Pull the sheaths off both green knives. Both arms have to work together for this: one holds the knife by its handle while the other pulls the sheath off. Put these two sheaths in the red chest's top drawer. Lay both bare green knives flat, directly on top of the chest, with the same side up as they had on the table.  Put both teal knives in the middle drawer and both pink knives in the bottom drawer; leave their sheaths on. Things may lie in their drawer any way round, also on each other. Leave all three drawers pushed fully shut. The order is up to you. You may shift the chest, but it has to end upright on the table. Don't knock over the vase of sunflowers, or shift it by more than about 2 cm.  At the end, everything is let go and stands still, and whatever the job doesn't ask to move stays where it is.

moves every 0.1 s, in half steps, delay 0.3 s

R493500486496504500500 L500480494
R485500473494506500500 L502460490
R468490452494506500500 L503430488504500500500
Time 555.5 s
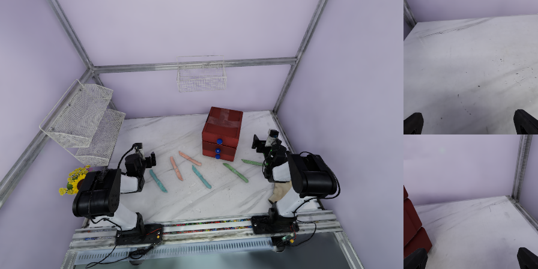C551 R579679391502512599600508497090 L412696375487543589599506511090

R455476442496502498500 L503412488508500500500
R449472435 L502412490508500500500
R464484448 L500434492
R468498448492508500493 L500438490500500500500
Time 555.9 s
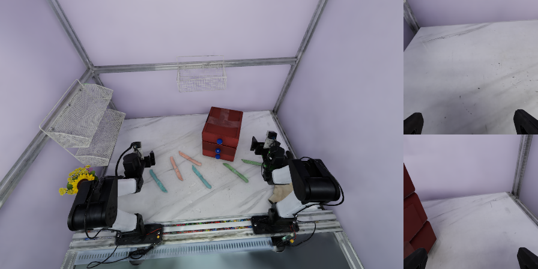C551 R575679387503515599600507496090 L412689373487541590599507511090

R471506445486510499493 L501434488500500500500
R463500434486510499495 L503416486
R480500451490510502500 L502430490504500500500
R486510453486514499500 L503434488
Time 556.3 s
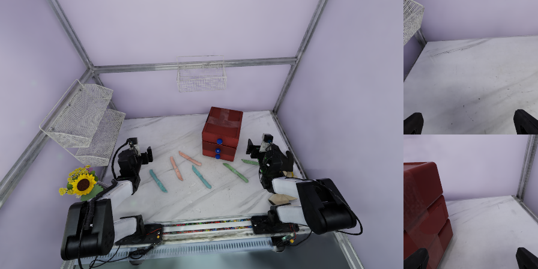C551 R566673378501513599600506498086 L412677372487537592599507511090

R482522449482514497500 L503438484500498500500
R465512438484512497500 L503418482502498500500
R482504453490512500500 L501426488
R484506465488516497492 L499424488504498500500
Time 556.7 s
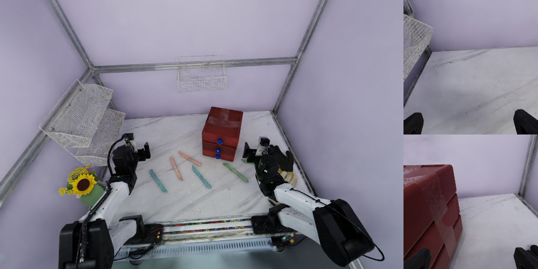C551 R559670370501515599600506498084 L413666370487535593599507512090

R473504473488518497492 L499430484502498500500
R453496472490514500495 L499420482
R449496482490518500493 L501402478506498500500
R454504490490522500493 L501400478506498500500
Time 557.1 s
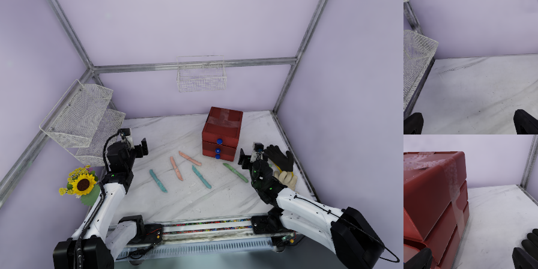C551 R554672363502520598600505497080 L413656369487532594599507511090

R458506496490522500500 L501412478
R454510498490522502492 L501416478504498500500
R450510502490520502493 L501414476
R450510502490518502500 L501422476504498500500
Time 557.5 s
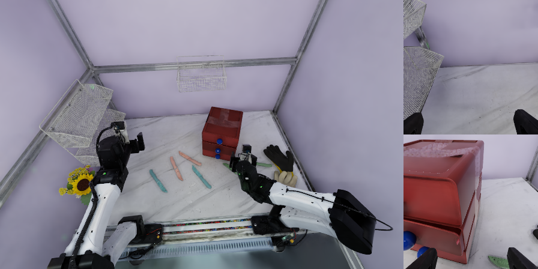C551 R540673360504528596600501496070 L413640366487528595599507512090

R448512501490516502493 L501422478506498500500
R448512499490514500493 L501432480
R448512499492512500500 L501438482504498500500
R458510498492510498500 L499444484
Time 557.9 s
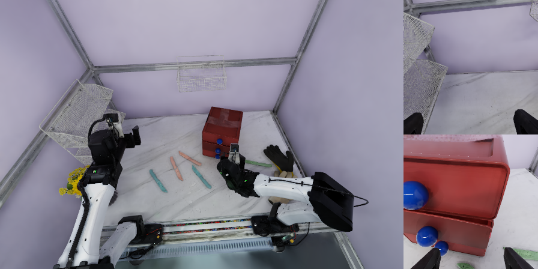C551 R530676360509535593600500490062 L414627364487526596599507512090

R468506498494510498495 L498466490502498500500
R476502499496510498495 L498482494
R482500499498508498500 L498490496
R486500497500508496500 L498486498
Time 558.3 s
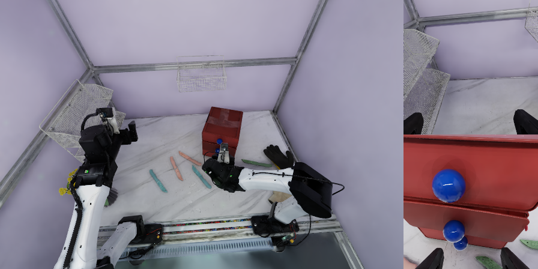C551 R519679361511541591599500488056 L414618362487523596599507512090

R490498498500506496500 L498482498504498500500
R488498497500506496500 L498478498506498500500
R488496499500506496500 L498478496506498500500
R486496499502506496500 L498476496506498500500
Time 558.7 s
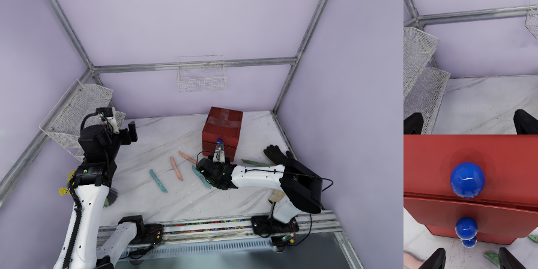C551 R515680362513544589599500486052 L414619362487525596599507512090

R490496498502504496500 L498476496506498500500
R498494496502504496500 L498476496506498500500
R502492498502504496500 L498476496506498500500
R502490500504504496500 L498476496506498500500
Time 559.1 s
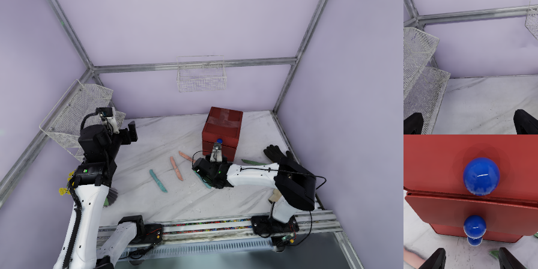C551 R512681362514545588599500485052 L414619362487525596599507512090

R502490500504504496500 L498480498506498500500
R502492498504502496500 L498488498
R502492498 L500496500
R502494498 L500496500
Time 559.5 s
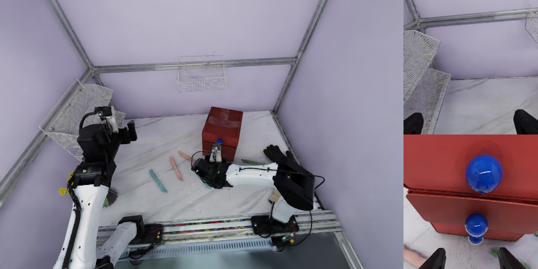C551 R512681362514545588599500484052 L414617362486523596599507512090

R502496500 L500496500
R502496502 L500496500
L500496500
hold
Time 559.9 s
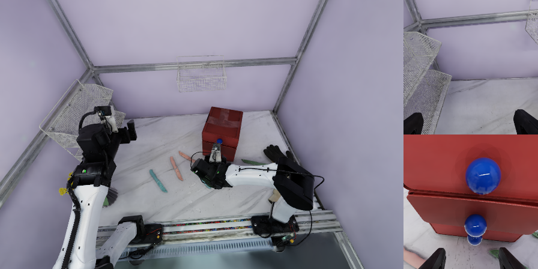C551 R512681361515544588599499484052 L414616361486523596599508513090

hold
hold
hold
hold
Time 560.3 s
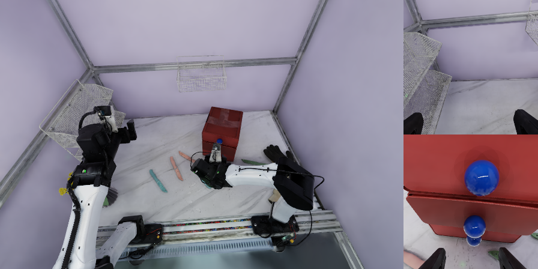C551 R512680361516543589599499483052 L414616362486522596599507513090

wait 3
R498502508
R495504514500500504500
R499512528
R500520538
R508530546498502502500
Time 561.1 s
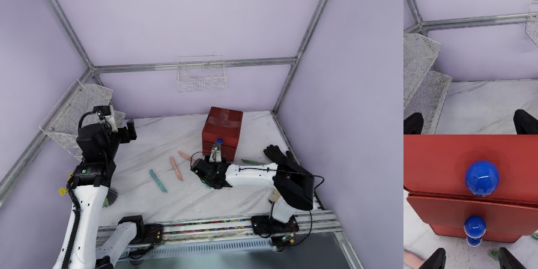C551 R512680362515543589599499484052 L414615361486522597599507513090

R510536545
R508538536
R509538528494496498500
R507532518494496498500
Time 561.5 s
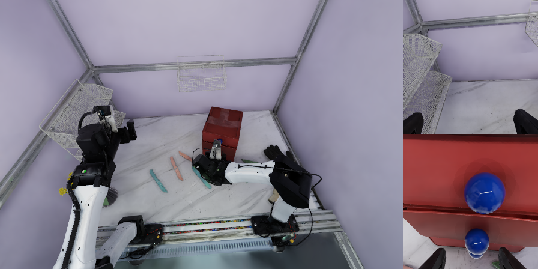C551 R513681367517542589598501481052 L414615361486522597599507513090

R507530512494496496500
R506526504494496498500
R506526502494498498500
R506526500494498498460
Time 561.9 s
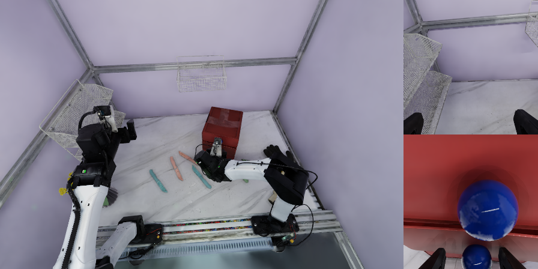C551 R514683372518541589598501480052 L414615361486522597599507513090

R506526500492498498460
R506524500494498500465
R502524500492496500471
R502524498492496500471
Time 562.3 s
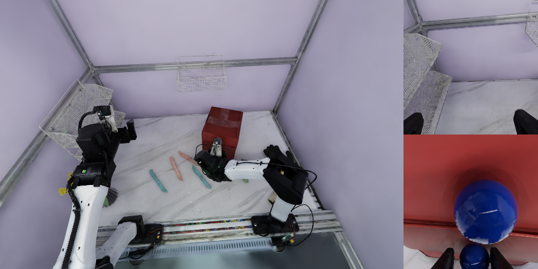C551 R515683372518541589598499480033 L414615361486522597599507513090

R502522496492496500471
R498520502494494502490
R496520508494490504490
R499518518494486504490
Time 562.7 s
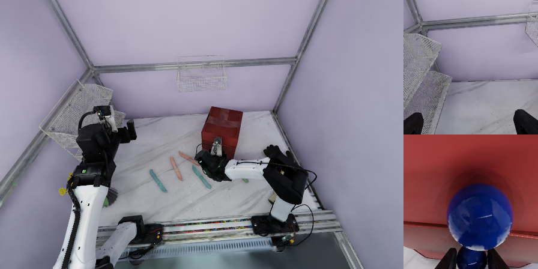C551 R515683373518541589598499480030 L414615361486522597599507513090

R501518526492482504490
R510518537490480504490
R520520547490478502490
R528520551490478502490
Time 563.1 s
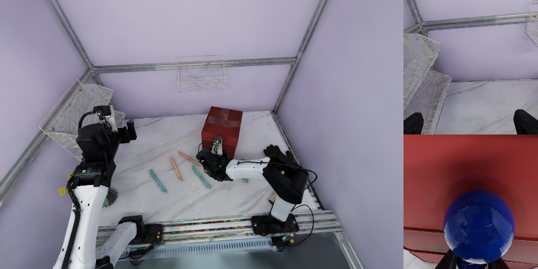C551 R516683375517539590598500482030 L414615361486522597599507513090

R528520549490480500490
R520522533490484500490
R519522525490486498490
R517522521490488498490
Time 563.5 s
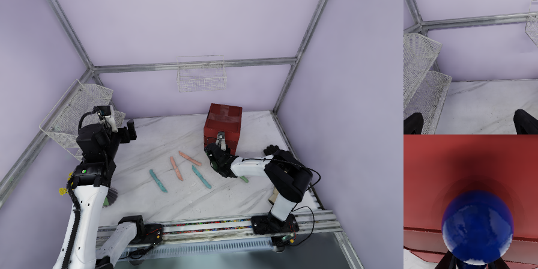C551 R519683383511540591599500488030 L414615361486522597599507513090

R517524521490490498490
R517524519490490498490
R514524511492494498490
R512524509492494498490
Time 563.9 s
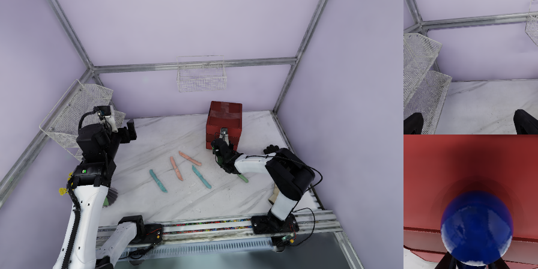C551 R522683388506540591600501493030 L414615361486522597599507513090

R514524507492496496490
R516524511492496496490
R517524511492496496490
R517524511492498496490
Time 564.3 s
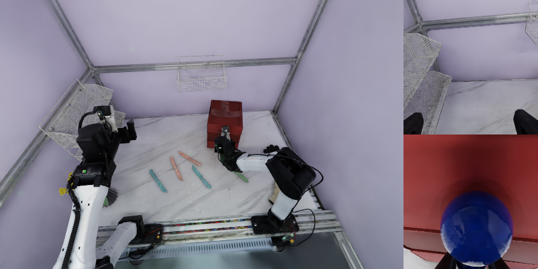C551 R524683391503541591600501496030 L414616361486522597599507513090

R514524507492500496490
R512524503492500496490
R512524501490502496490
R512524501490502496490
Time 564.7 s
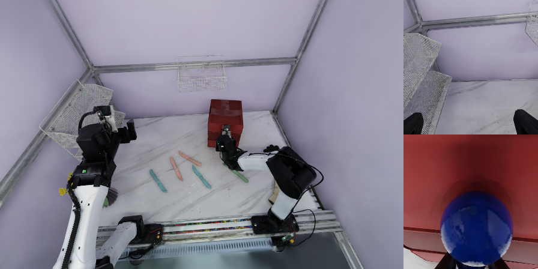C551 R525683393501540591600501499030 L414616361486522597599507513090

R510524498490502496490
R510524498490502496490
R512524499490502496490
R512524499490502496490
R510524496490502496490
R508524494490502496490
R507524484492502496490
R505524476492502496490
R506524454492504494490
R505524434490506494490
R508526410490508494490
R509526396488510491490
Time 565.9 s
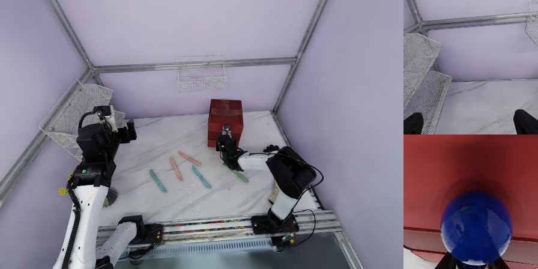C551 R525683393500540592600501499030 L414616361486522597599507513090

R512526412488510491490
R512526412488510491490
R516526409488510491490
R516526409490510492490
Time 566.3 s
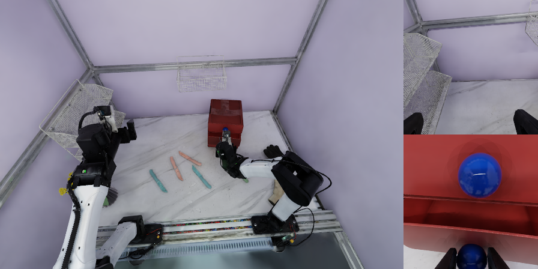C551 R524683382500539592600501499030 L414616361486522597599507513090

R517526403490508492490
R517526403490508492490
R518526415490506492490
R516524421492506492490
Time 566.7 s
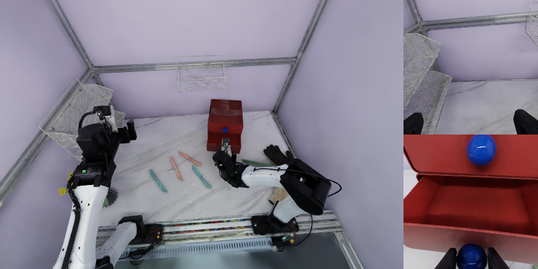C551 R522683370501540592600501498030 L414616361486522597599507513090

R514524421492504492490
R510522426492502494490
R507520434490500496490
R508520452490498496490
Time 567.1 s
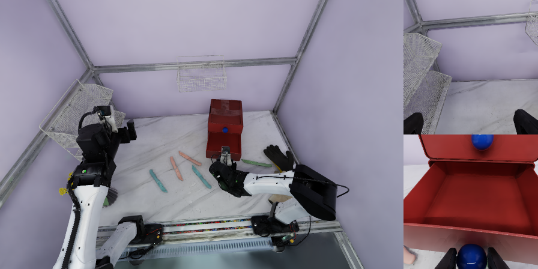C551 R521683360501540592600501498030 L414616361486522597599507513090

R506518464490498496490
R507518476490498496490
R507518480490498496490
R507516482490498496521
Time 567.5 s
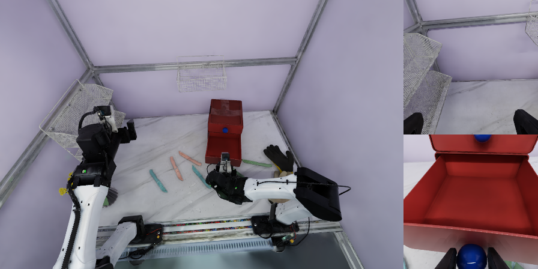C551 R520684352501539592600501498030 L414616361486522597599507513090

R507518484490498496521
R507516484490498496519
R504500490
R500490496
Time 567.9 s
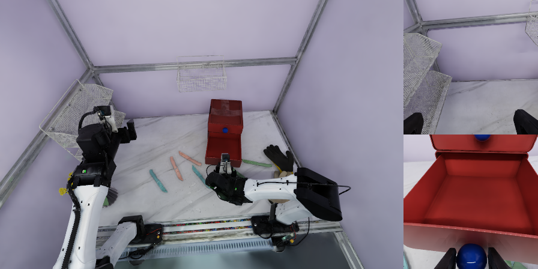C551 R520684351501539592600501498031 L414616361486522597599507513090

R498484500
R504476498504502498500
R510468494502502494500
R503448488498498496500
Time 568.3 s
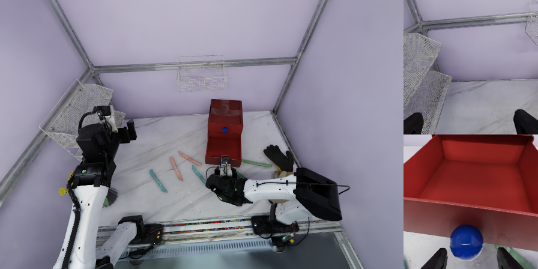C551 R521689348501546589600497500049 L414616361486522597599507513090

R491430486496494500500
R473434481490486506500
R463452476482478507500
R459484472474470503500
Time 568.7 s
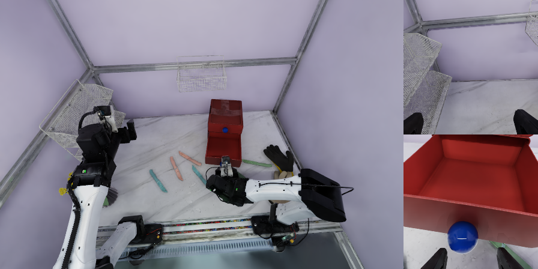C551 R522686347502547588600494501049 L414616361486522597599507513090

R455504472468464500500
R451516470466460496500
R449520472466458496500
R449520476468458494500
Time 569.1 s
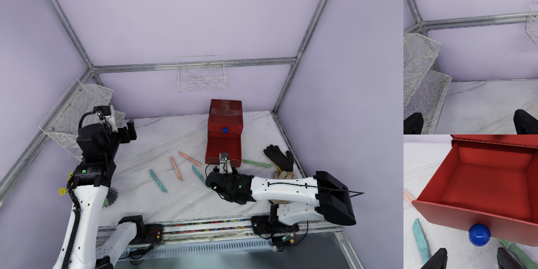C551 R517679343492554583599499511049 L414616361486522597599507513090

R451522480468458492500
R451530484468458490500
R449540484469456488500
R453544484473460487496
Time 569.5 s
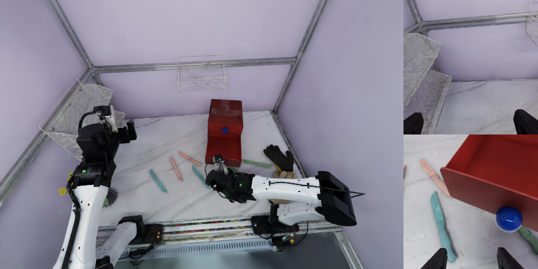C551 R512684338480567571596500527049 L414616361486522597599507513090

R457540488479464489500
R462530492484470493500
R468520498488476495500
R470512503492480500500
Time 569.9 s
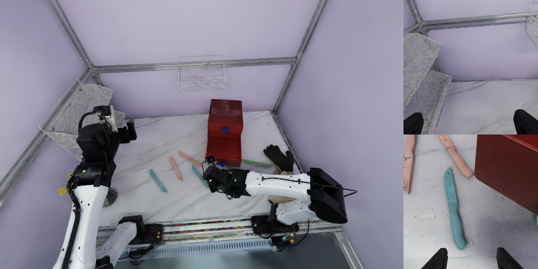C551 R506692335474581553589499545047 L414616361486522597599507513090

R470506507494484502500
R472504509496486502500
R471504511498488502500
R473504511498488502500
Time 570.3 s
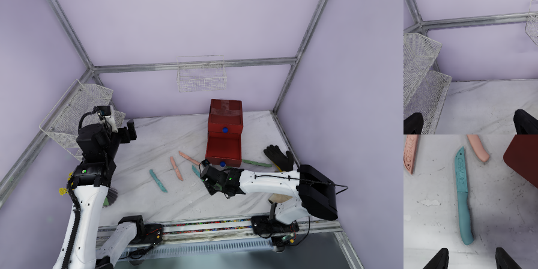C551 R504697332474586543584498555046 L414616361486522597599507513090

R473504511498488502500
R475498513500492504500
R477492515502494506500
R479488515504496506500
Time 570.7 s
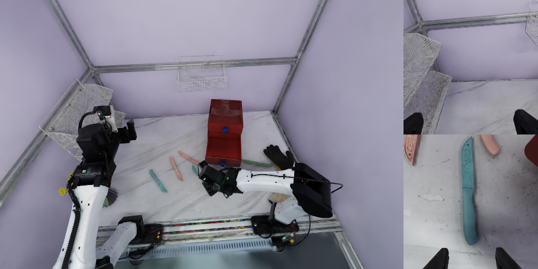C551 R503700331474588539581498558046 L414616361486522597599507513090

R479488515504496506500
R481488517504496506500
R481488517504496506500
R483490513504498506500
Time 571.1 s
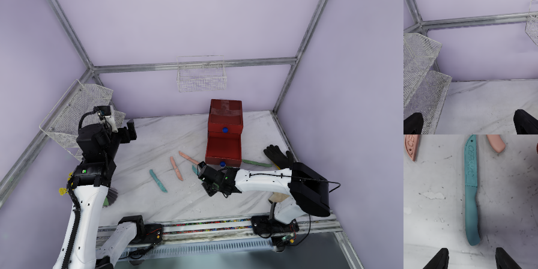C551 R502701331474589537580498560046 L414616361486522597599507513090

R488494507
R494498504
hold
hold
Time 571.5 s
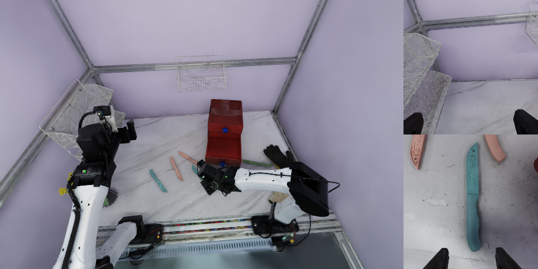C551 R500700333472588538580499561046 L414616361486522597599507513090

hold
hold
R496504506
R487508511502500504500
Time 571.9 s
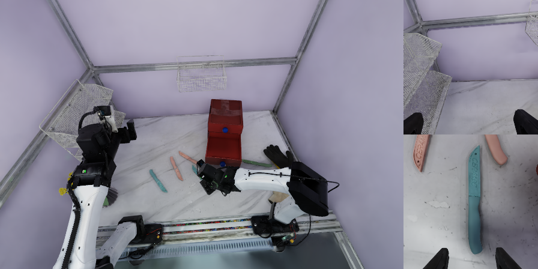C551 R499700333471588538579499561046 L414616361486522597599507513090

R481522521
R477532527
R479542527
R481542525500500502500
R483530519
R487524515502500502500
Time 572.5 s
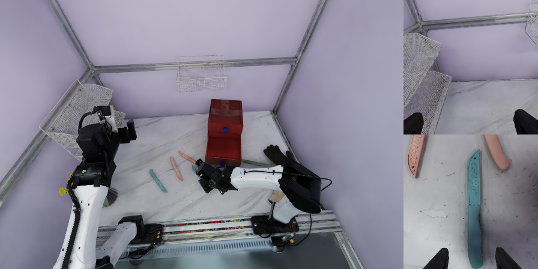C551 R497704336471588539580500561046 L414616361486522597599507513090

R492522510
R496520506
R500520504500500500500
R504522500
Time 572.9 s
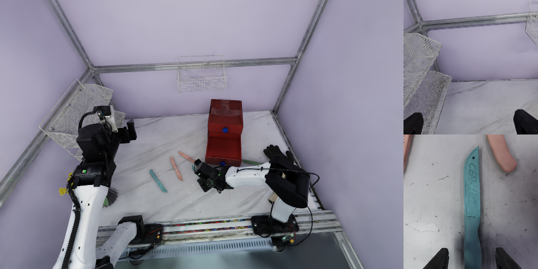C551 R496709339471588538580500560046 L414616361486522597599507513090

R508524496
R510526492
R512528491
R516526491
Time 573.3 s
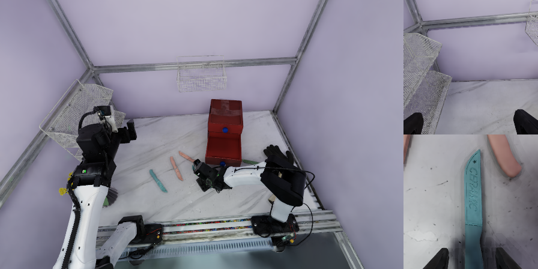C551 R494712341470587539580500560046 L414616361486522597599507513090

R516524491496500494500
R514518491
R514516491
R514516491
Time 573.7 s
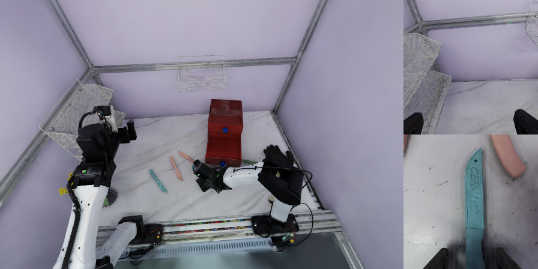C551 R494713341470587540580501560046 L414616361486522597599507513090

R514516491
R514516491
R514516491
R514516491
R514516491496500494500
R514516491496500494500
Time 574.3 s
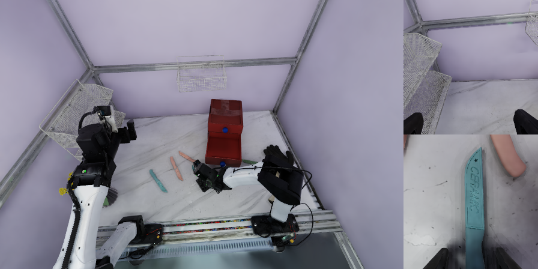C551 R494713341469586540580501560046 L414616361486522597599507513090

R514516491496500494460
R515514489496500494460
R517516489496500494474
R517516489496500492485
